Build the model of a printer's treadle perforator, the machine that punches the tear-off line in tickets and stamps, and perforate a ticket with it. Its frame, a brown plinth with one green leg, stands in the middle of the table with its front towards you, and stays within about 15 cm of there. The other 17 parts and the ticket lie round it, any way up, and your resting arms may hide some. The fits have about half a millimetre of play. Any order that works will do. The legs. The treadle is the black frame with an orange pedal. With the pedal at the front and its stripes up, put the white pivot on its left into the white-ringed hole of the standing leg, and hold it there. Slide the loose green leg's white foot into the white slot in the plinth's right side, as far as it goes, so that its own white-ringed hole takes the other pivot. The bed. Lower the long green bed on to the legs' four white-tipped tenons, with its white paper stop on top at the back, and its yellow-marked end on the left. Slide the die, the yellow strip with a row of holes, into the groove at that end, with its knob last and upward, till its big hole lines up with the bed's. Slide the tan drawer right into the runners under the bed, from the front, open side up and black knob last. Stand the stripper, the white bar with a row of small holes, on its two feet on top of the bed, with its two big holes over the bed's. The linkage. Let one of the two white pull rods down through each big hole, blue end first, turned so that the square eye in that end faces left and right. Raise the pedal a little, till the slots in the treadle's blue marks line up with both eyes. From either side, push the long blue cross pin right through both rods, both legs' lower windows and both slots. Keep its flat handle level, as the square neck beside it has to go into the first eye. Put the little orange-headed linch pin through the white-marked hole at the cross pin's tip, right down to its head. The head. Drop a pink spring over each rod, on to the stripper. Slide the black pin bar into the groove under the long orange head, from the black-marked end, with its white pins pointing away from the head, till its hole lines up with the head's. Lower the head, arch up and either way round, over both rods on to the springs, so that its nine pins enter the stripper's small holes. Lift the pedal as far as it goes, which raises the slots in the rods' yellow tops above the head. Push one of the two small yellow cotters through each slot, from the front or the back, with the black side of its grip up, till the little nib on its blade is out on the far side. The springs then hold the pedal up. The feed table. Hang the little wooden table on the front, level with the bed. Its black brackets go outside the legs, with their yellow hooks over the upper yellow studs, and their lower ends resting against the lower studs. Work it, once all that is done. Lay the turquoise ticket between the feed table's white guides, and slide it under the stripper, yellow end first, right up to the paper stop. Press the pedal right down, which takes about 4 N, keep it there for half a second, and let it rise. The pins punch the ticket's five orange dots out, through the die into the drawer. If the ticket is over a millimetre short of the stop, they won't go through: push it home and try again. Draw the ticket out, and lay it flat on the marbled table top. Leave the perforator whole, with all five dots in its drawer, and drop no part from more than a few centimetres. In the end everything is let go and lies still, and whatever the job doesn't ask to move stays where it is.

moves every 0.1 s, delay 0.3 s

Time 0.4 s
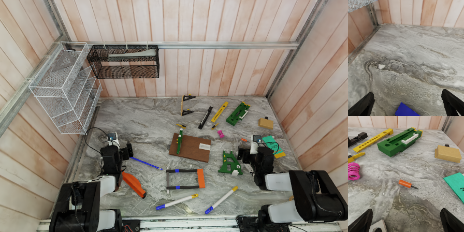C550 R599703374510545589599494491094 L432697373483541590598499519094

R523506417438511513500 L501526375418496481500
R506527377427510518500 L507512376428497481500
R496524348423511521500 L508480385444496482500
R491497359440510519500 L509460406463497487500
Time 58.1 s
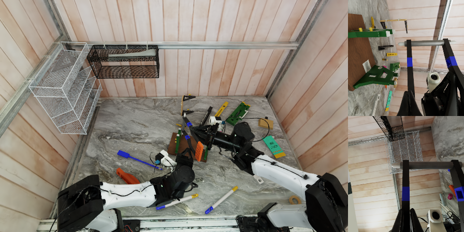C550 R519650361409502542495598483010 L517670350527519594506402518000

R495498493499496501491 L508496498500504497500
R495498493499496501491 L508496498500504497500
R495498493499496501491 L508496497500504497500
R495498493499496501491 L508496498500504497500
R495498493499496501491 L508496498499504497500
R495498493499496501491 L508496497500504497500
R495498493499496501491 L508496497500504497500
R495498493499496501491 L508496498500504497500
R495498493499496501491 L508496498500504497500
R495498493499496501491 L508496497499504497500
R495498493499496501491 L508496497499504497500
R495498493499496501491 L508496497499504497500
R495498493499496501491 L508496497500504497500
R495498493499496501491 L508496497499504497500
R495498493499496501491 L508496497499504497500
R495498493499496501491 L508496497499504497528
R495498493499496501491 L508496497499504497528
R495499493499496501491 L509495498500504496519
R495501493499496500491 L508493498500503495500
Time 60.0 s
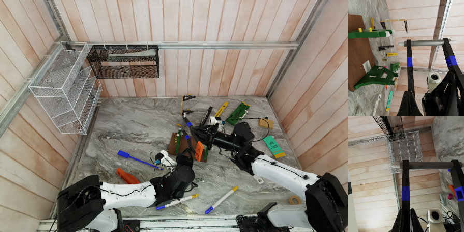C550 R519650361409502542495599484010 L517671350527519594507402518005

R495501492498496500491 L508493498500503495500
R495501492498496500491 L508493498500503495500
R495501492498496500491 L508493498500503495500
R495501493498496500491 L508493498500503495500
R495501493498496500491 L507492492500503495500
R495501493498496500491 L506491487500503495500
R495501493498496500491 L505491484500503495500
R495501493499496500491 L504490483500504496500
R496501494499497500491 L504491483500504496500
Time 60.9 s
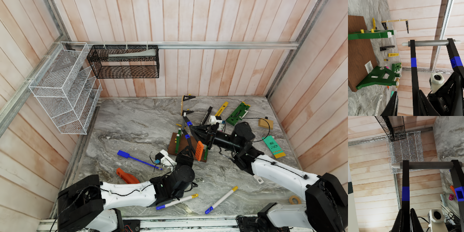C550 R519650362409501542494599484010 L517671351527520594508402519028

R497501496 L502493483500504497500
R504501507501503499491 L492495488
R506501510501506499491 L490496488
R506501511501506499491 L488498487500497500500
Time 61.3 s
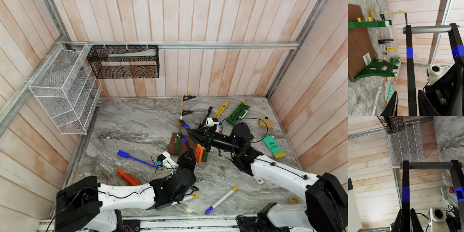C550 R516649357406501534494598482010 L520670347533520592507402518028

R506501511501506499491 L487500490500496500500
R506501510501506499491 L487504493500496501500
R504501508501504499491 L486506496499495502500
R503501505501503499491 L486506496499495502500
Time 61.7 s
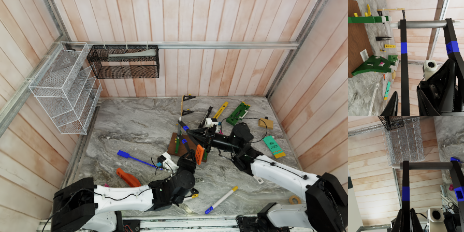C550 R516650357406501533494598481010 L521667344535518592504402518028

R502500503 L486506496500495502500
L485506497500495503500
L486506499500495503500
R499499498 L486507501500495503500
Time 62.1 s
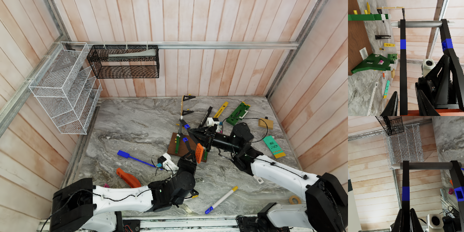C550 R517650359407502537494598482010 L521667343536518592504402518028

R499499498 L489506502500495503500
R499499498 L493504502500496502500
R499499498 L496501502
R499499498
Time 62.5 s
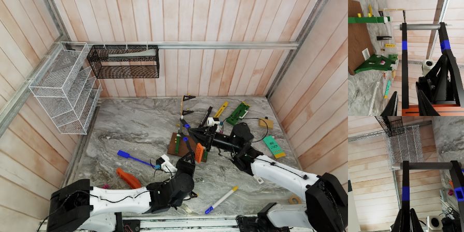C550 R517650359407502538495598482010 L519667342534519592504402518028

hold
hold
hold
L502501505500499500512
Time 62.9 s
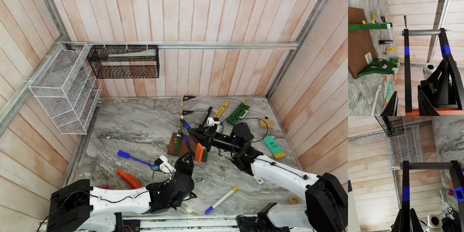C550 R517650359407502538495598482010 L517668342531519593505402518028

L502502510500498500512
L504503513500498500509
L506502514
L508497510
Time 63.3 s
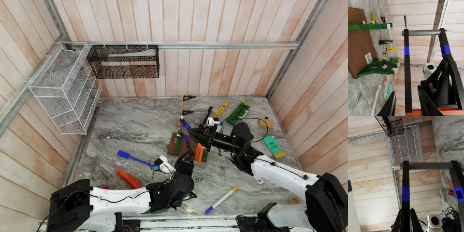C550 R517650359407502538495598482010 L517668343531519593505402518036

L510493509501501496500
L511492510501501496500
L511493510501501496500
L511494510501502497500
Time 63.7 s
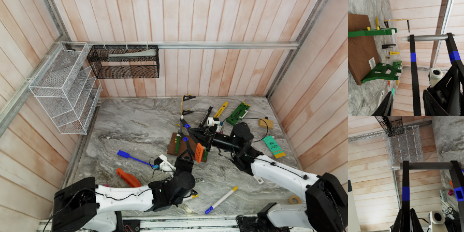C550 R517650359407502538495598482010 L516671345527521594507402519042

L511494510501502497500
L511493509502502497500
L511493507502503498500
L510492505502503498500
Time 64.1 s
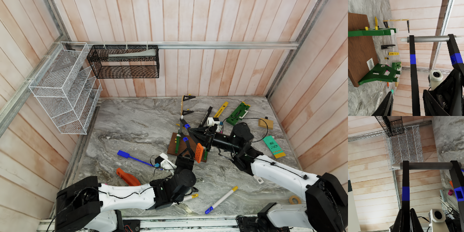C550 R517650359407502538495598482010 L517671348527521594506402520042

L509492504501502498500
L508492504501502498500
L508493503501502498500
L507495503
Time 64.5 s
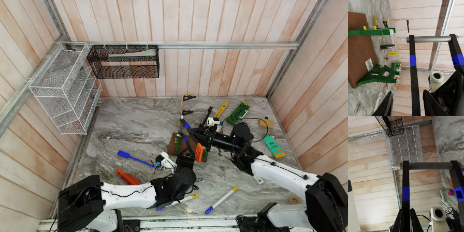C550 R517650359407502538495598482010 L518672349527520594506402519042

L504498502
L503498501
L501498500
hold
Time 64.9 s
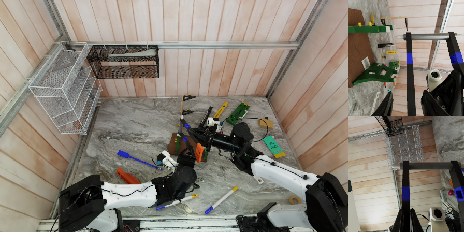C550 R517650359407502538495598482010 L519670350529519594505402519042

hold
hold
hold
L500500500500500500470
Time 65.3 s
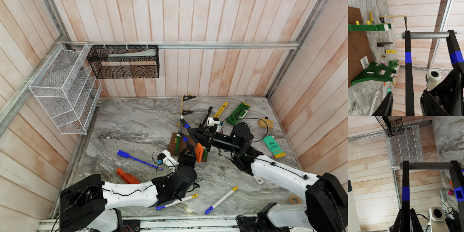C550 R517650359407502538495598482010 L520670350529519594504402518042

L500500500500500500470
L500500500500500500484
hold
hold
hold
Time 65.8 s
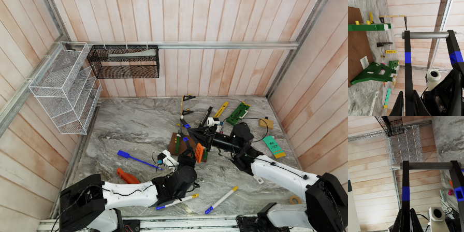C550 R517650359407502538495598482010 L520670350529519594504402518013

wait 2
L499500500500500500488
L499500500500500500488
L499501500500500501491
L499501500500500501491
L499501500500500501491
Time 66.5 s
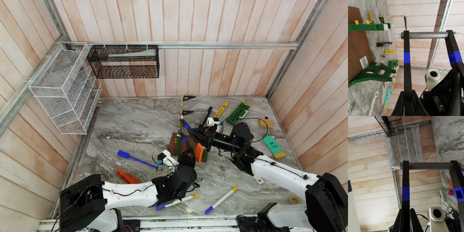C550 R517650359407502538495598482010 L520669350529519594504402518010

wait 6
R500499500501500501515
R500499500501500501515
R500499500500500500513
R500504500
R500504500
R500504500
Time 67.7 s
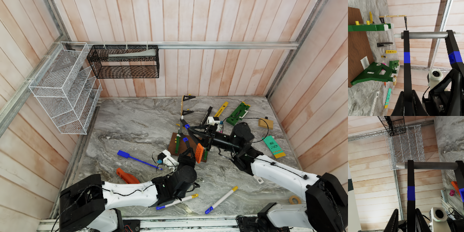C550 R517649359407500538493598484023 L520670350529519594505402518010

R500504500
R500504500
R508504498
R514504496
R518504495
R516505495500501500500
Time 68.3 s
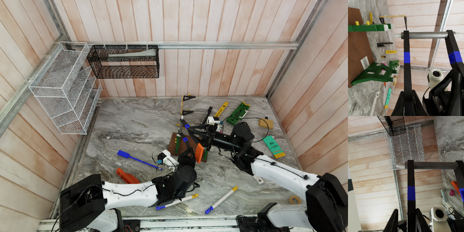C550 R517649359407500538494598483024 L520670350529519594505402518010

R514505495
R512506496 L498501500
R512507496 L498501500
R510514496
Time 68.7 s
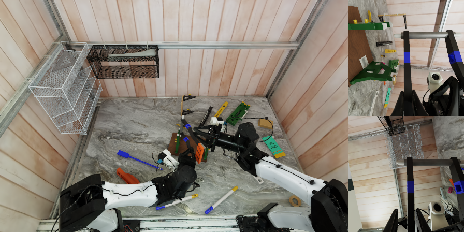C550 R521648358407501537494598483024 L520669350530519593505402518010

R509518496496500498500 L500498500
R509518496496500498500 L500498500
R507518497496500498500 L500498500
R504519498495500497500 L501498500
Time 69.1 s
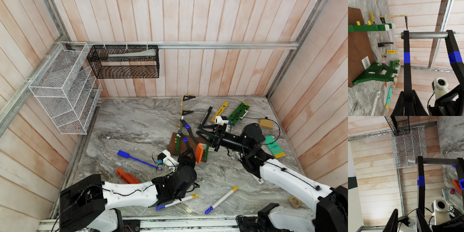C550 R525645357408498538492599486024 L520670350529520594506402519010

R501521500495500497500 L501498500
R501521500494500497500 L501498500
R501522501494500497500
R501521501494500497500 L501498500
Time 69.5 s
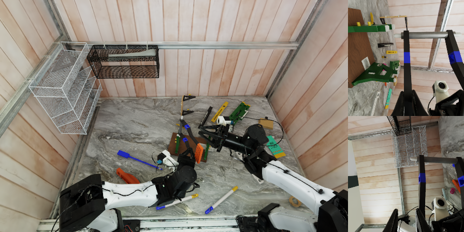C550 R526644356407497538492599488024 L520670350529519594506402519010

R501519501495501497500 L501498500
R500514501496501498500
R500509502
R499505502
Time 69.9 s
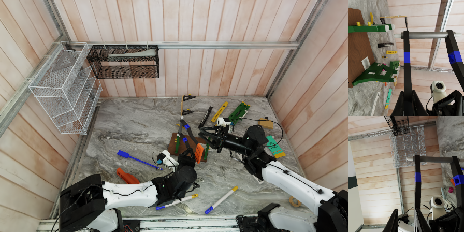C550 R527646355407499538493599486024 L520670350529519594506402519010

R499503501
R499502501
hold
hold
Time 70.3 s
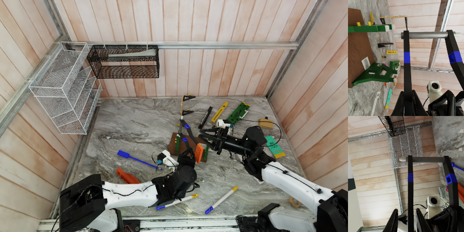C550 R527649355407501538494598483024 L520670350529519594506402519010

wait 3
L495499502502499508491
L489500505504499516491
L476497508506496527491
L464494511508494535491
